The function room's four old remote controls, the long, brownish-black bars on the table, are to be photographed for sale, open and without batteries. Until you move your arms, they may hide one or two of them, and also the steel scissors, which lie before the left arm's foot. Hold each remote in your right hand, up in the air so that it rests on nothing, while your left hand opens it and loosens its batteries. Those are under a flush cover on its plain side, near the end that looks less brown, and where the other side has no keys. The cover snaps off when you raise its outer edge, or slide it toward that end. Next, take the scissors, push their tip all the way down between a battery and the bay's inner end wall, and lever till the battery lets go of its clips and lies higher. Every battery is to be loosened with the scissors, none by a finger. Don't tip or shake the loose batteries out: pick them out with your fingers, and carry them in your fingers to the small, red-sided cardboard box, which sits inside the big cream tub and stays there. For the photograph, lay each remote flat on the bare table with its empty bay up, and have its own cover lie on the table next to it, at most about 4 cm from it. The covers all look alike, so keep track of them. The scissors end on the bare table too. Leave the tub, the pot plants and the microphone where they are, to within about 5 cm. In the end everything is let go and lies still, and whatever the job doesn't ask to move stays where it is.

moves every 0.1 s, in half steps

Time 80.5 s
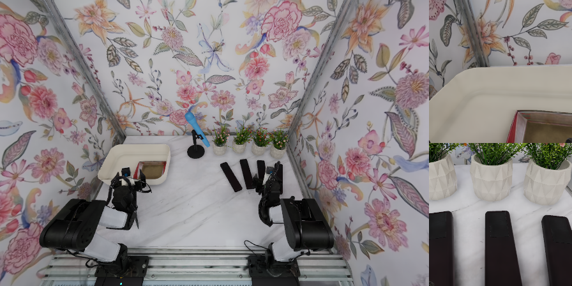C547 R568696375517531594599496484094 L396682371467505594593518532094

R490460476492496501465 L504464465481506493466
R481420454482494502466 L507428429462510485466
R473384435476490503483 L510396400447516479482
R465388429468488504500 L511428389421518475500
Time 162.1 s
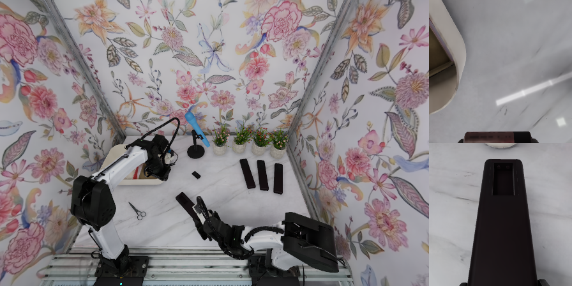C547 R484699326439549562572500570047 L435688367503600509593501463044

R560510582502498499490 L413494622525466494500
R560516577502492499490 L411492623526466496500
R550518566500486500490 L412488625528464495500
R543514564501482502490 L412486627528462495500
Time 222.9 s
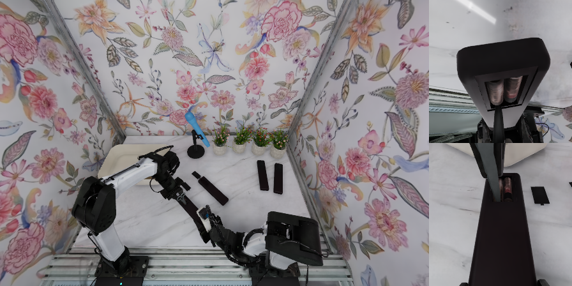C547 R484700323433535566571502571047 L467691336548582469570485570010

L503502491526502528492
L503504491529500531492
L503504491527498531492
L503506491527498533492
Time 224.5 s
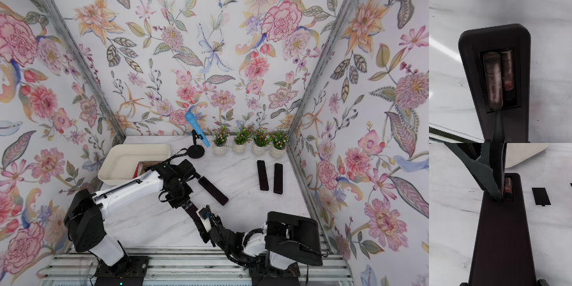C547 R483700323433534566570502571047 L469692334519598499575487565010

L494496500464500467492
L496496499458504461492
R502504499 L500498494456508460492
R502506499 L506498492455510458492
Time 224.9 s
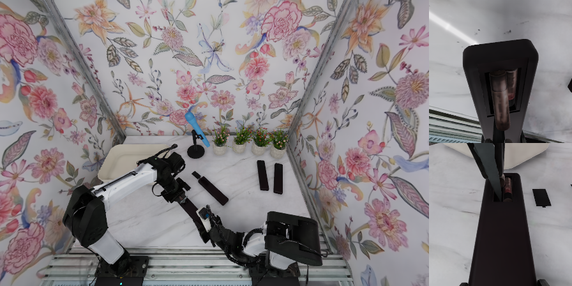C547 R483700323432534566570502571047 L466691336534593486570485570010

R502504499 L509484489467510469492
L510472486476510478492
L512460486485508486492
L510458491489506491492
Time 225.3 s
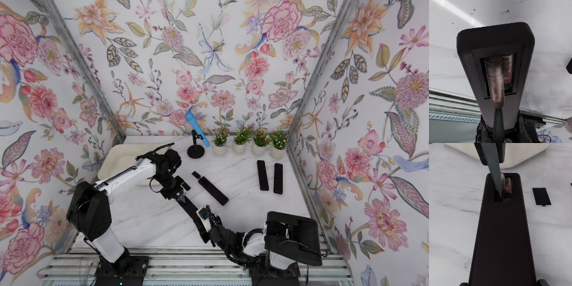C547 R483700323433534566570502571047 L467687336544587475570484569010

L511470503484504488492
L514482512479504486492
L511498513467504475492
L504508505460504467492
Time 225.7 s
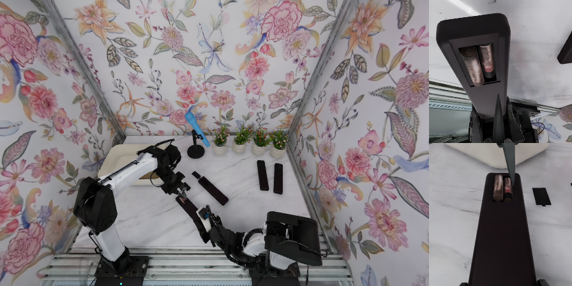C547 R483700323433534566570502571047 L468685339549582469569485570010

L499510496456502461492
L502506493459502458492
L510496491471504467492
L512490490480504477492
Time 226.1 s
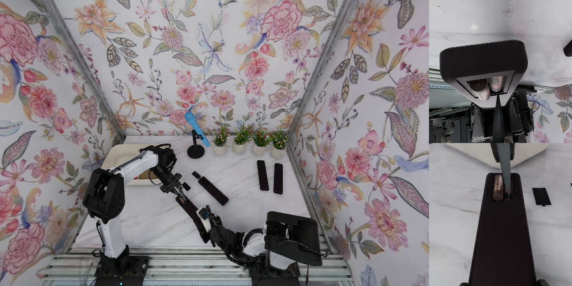C547 R483700323433534566570502571047 L466688340558569457568487572010

L512486490486502483492
L511486494489502487492
L509490495491500490492
L507492496491500492492
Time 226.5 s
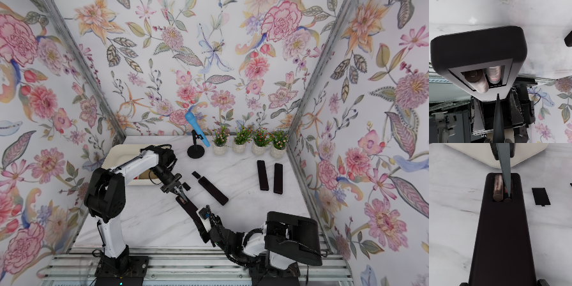C547 R483700323433534566571502571047 L467687339561566455568486572010

L505496496492498494492
L502498499492498496492
hold
hold
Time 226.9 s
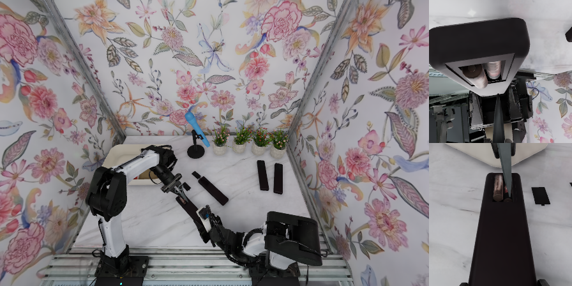C547 R483700323433534566571502571047 L468686339562563454567487573010

hold
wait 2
L499508503
L497516505502502499492
L497522503
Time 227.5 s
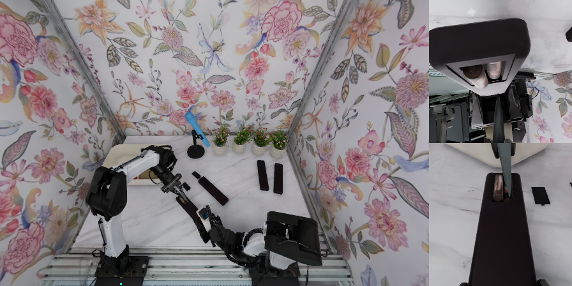C547 R483700323433535566571502571047 L468686339563563453567487573010

L497524503
L498522501
L497520499
L497520497
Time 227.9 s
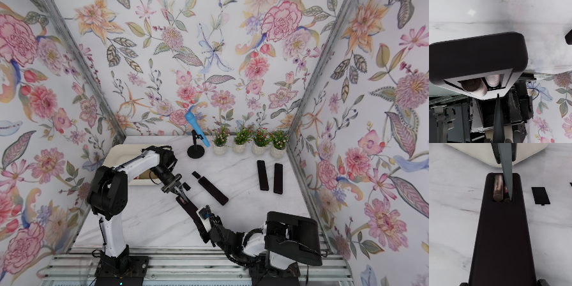C547 R483700323433535566571502571047 L468688339563562453568486572010

L497518499
L497516499
L497514499
L497514499
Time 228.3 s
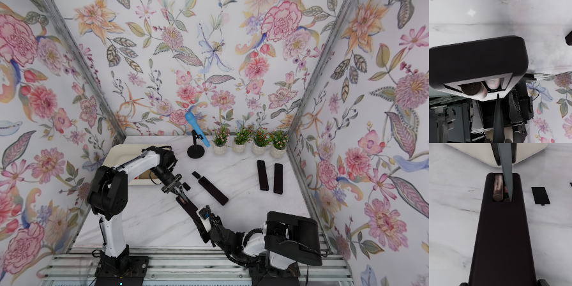C547 R483700323433535566571502571047 L468688340563562453568486572010

L497514499
L497512499
L497508499
L497506499
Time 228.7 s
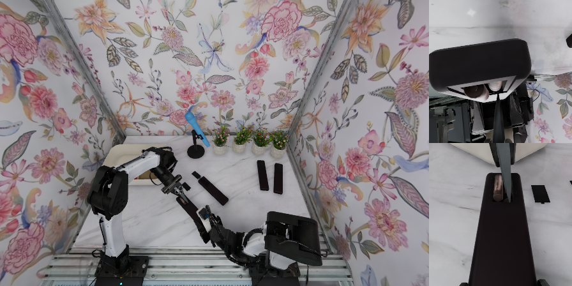C547 R484701323433535566571501571047 L467689339563562453568486572010

R498496501 L497504499
R498494501 L497504499
R498494501
R498494501
R498494501
R498494501
R498494501 L496502501
R498494501 L494502502499500503492
R498494501 L494506506
R498494501 L492508509501502504492
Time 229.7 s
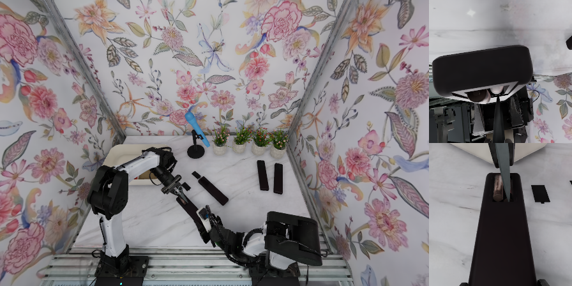C547 R484701323433535566571501571047 L467690340563562454567486572010

R498494501 L495508510509502510492
R496494501 L495506512515504514492
R498496501 L501500510526502521492
R498496501 L503498510533502530492
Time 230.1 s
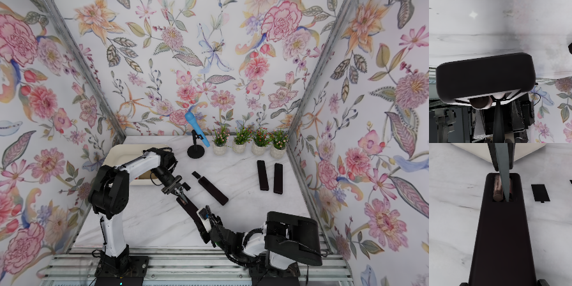C547 R484701323434536566571501571047 L467691340562563453568487572010

R496494501 L507492502538500532492
R498494501 L509488495533498531492
L506490500524496522492
L505490503514494512492
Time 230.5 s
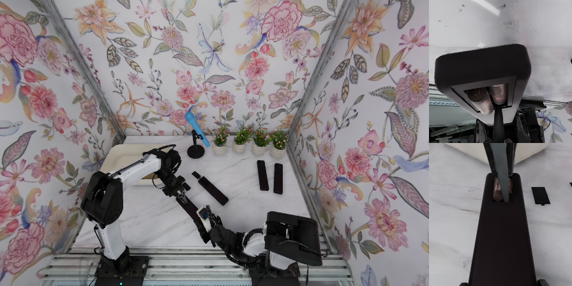C547 R483700323433534566571502571047 L468691338550578463572487569010

L503490503508494506492
L503490503507496502492
L501488504507498502492
L503488503509498501492
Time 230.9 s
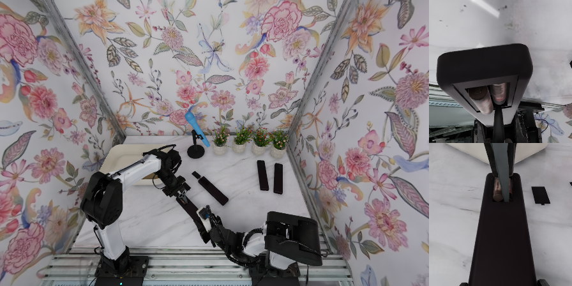C547 R483700323433535566571502571047 L468691338549579464571488570010

L503488503507498502492
L501490504506500500492
L501494504
R500504500 L501496504
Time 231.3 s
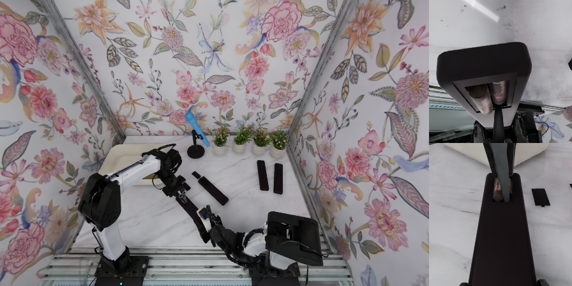C547 R483700323433534566571502571047 L468691338548581466571487570010

R500506500 L503496503
R500506500 L503496503
R500504500 L503496503
R500504500 L503496503
R500506500 L501496504
R500504500 L501496504
R500504500 L503496503
R500504500 L503496503
R500504500
R500506500
R502506499
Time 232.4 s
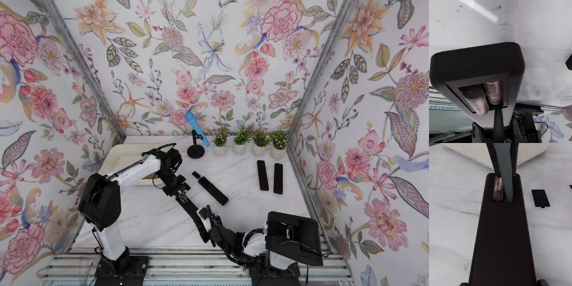C547 R483699323433533566571502571047 L469690339549581466571486569010

R502506499
R502506499
R502506499 L496498495
R502506499 L494496489
R502506499 L495506491
R502506499 L496516493
R502506499 L496518493
R502506499 L496516493
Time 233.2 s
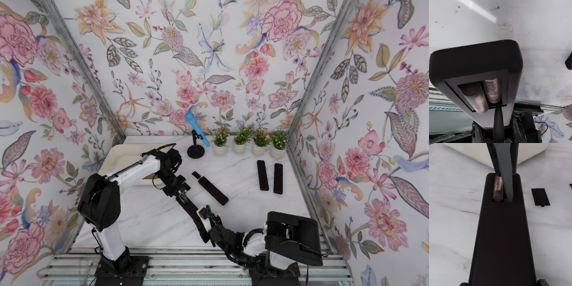C547 R483700323433534566571502571047 L469690339549581467571485569010

L499512490508500512492
L502512487517500522492
L502508487529498531492
L503504489532496536492
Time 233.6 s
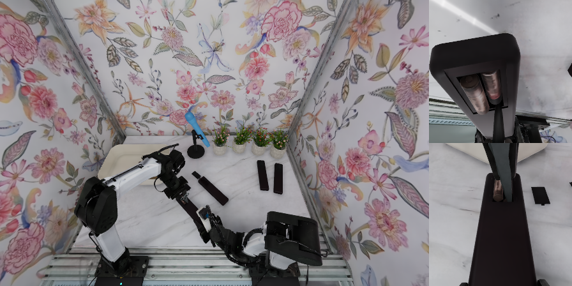C547 R483700323433534566571502571047 L470691338541588475574484566010

L503504489532496536492
L503506489531494536492
L499508492524494530492
L498508492517494522492
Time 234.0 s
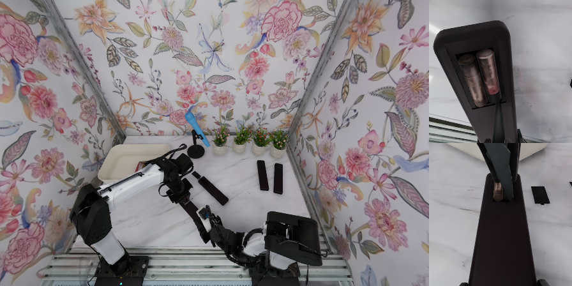C547 R483700323433535566571502571047 L471691336526596491577485562010

L496510495512492517492
L494510495509492514492
L494508495509494514492
L494508494509494514492
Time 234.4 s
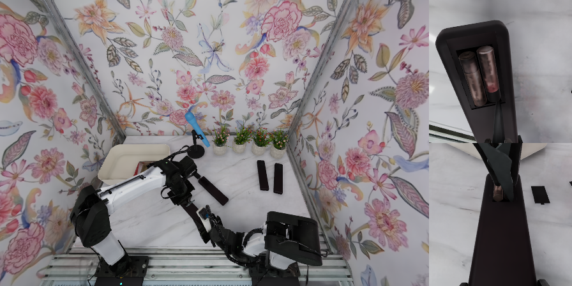C547 R484701323433535566571502571047 L472691336520598497577486562010

L494508494509496514492
L496508493509496514492
L494506494506494511492
L494506495504494507492
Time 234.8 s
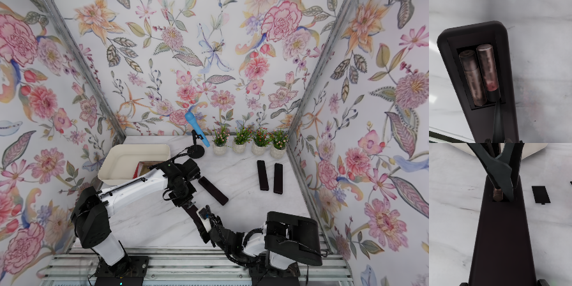C547 R483701323433535566570502571047 L472692335515599501578488561010

L491504499492494494492
L490502501480494483492
L488500502471496476492
L489500499466498471492
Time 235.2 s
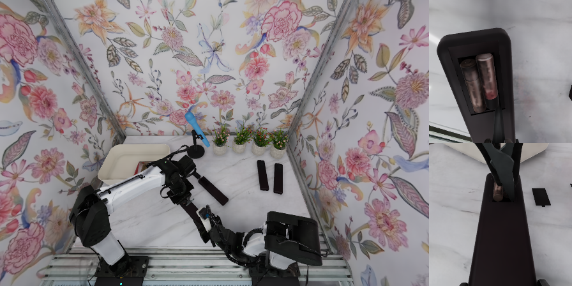C547 R483700323433534566570502571047 L471691337523597495574486565010

L494502494465502469492
R502504499 L496504493462504468492
R502506499 L496506493461504468492
R502506499 L496506495459504469492
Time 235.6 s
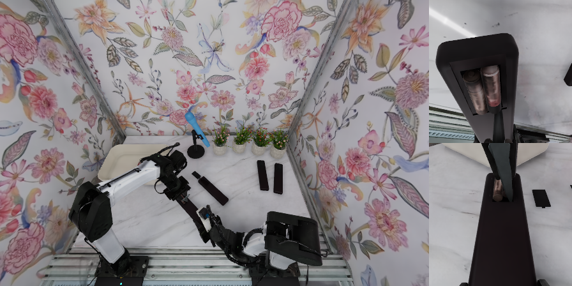C547 R483700323432533566570503571047 L469690338538590480572485568010

R502506499 L500494494470504478492
R502504499 L504484492481504485492
R502504499 L503476491489504493492
R502504499 L503474491490502495492
